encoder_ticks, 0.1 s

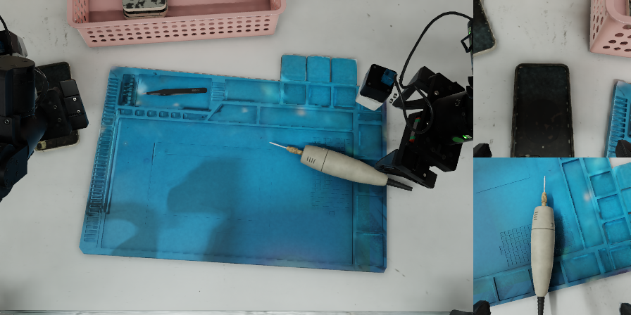R joints 2 82 62 -59 -27 -64, 270 -214 142, 15 46 -88, 94 -35 -2, 86. L joints -10 81 37 -5 -10 -19, 349 272 81, 66 7 -75, 19 -98 8, 86. Camera -5 -6 859, 32 0 -95, 0 -100 0
2066,2983,2749,1378,1745,1322,86,1933,2969,2466,1986,1935,1836,86

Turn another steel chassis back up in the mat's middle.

2066,2983,2749,1378,1745,1322,87,1929,3031,2472,1977,1925,1824,87
